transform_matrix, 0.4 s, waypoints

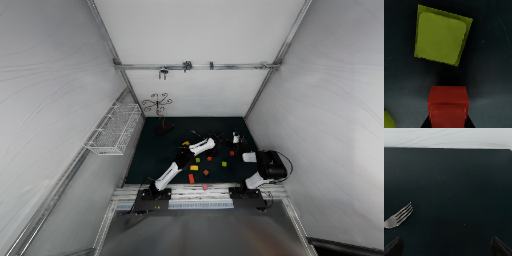R 401 -304 78, 90 4 -43, 4 -100 -2, 93. L 267 -94 30, -1 2 -100, -14 -99 -2, 31. Camera -133 65 886, 64 -1 -77, -2 -100 0
right matrix: 0.435 0.037 0.900 0.401 -0.003 -0.999 0.042 -0.304 0.900 -0.021 -0.435 0.078; gripper: 0.093
left matrix: 0.990 -0.141 -0.014 0.267 -0.141 -0.990 0.023 -0.094 -0.017 -0.020 -1.000 0.030; gripper: 0.031

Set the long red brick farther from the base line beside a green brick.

right matrix: 0.435 0.037 0.900 0.401 -0.003 -0.999 0.042 -0.304 0.901 -0.021 -0.434 0.078
left matrix: 0.988 -0.154 0.005 0.268 -0.154 -0.988 -0.016 -0.104 0.008 0.015 -1.000 0.023; gripper: 0.000
